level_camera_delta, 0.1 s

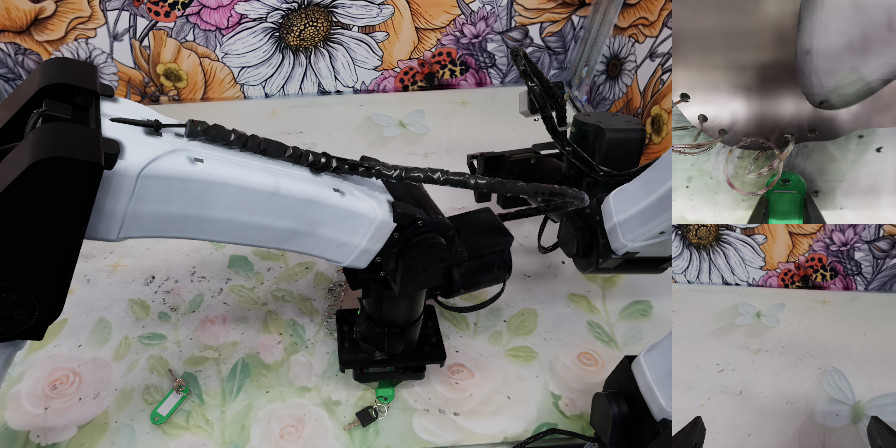R 225 412 538, -21 30 93, 98 3 21, 93. L 43 499 259, -1 100 -1, 100 1 6, 20. Camera 512, -1 71 71, 100 2 0

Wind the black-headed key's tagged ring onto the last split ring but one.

R500500500 L498500500500500501495
